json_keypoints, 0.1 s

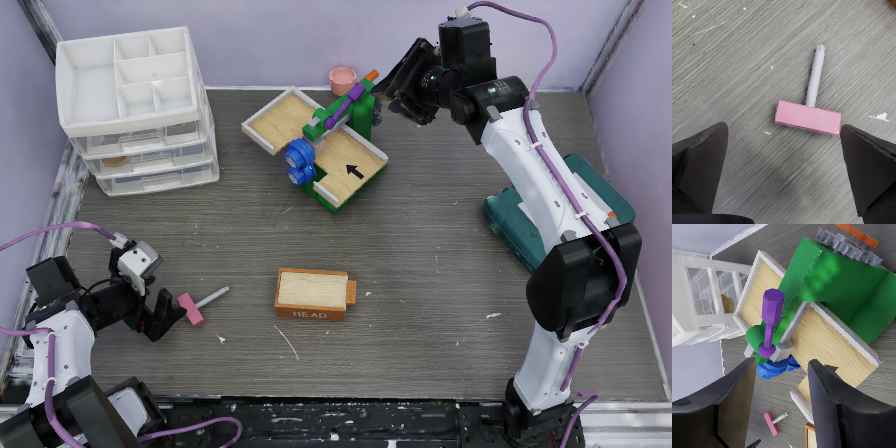R 476 -88 287, 71 43 -56, -10 -72 -69, 39. L 218 293 73, 61 -59 -53, -68 -73 3, 83. Camera -153 4 980, 49 -1 -87, -1 -100 0
{"right": {"points": [391.3, -140.4, 353.9, 479.0, -67.1, 306.9, 473.3, -109.3, 266.7]}, "left": {"points": [144.7, 364.3, 136.4, 182.6, 255.7, 74.4, 253.2, 331.2, 71.7]}}

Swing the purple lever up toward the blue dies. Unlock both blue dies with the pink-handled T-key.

{"right": {"points": [412.3, -136.3, 353.8, 493.4, -57.8, 303.7, 482.4, -95.4, 260.8]}, "left": {"points": [142.8, 367.3, 124.1, 162.2, 251.2, 68.0, 246.2, 309.6, 69.5]}}
